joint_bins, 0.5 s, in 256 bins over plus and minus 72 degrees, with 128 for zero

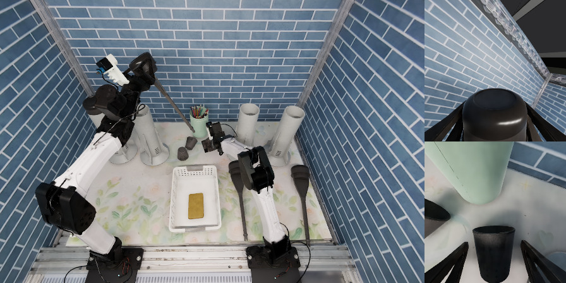R joints 24 136 103 -17 6 -2, 562 -78 33, 63 16 -76, 36 -93 10, 85. L joints -14 96 94 26 0 -33, 495 173 540, 88 -23 41, -43 -75 50, 86. Camera -128 -57 881, 64 -2 -77, -1 -100 1

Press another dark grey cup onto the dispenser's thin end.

128 128 128 128 128 128 238 128 128 128 128 128 128 129
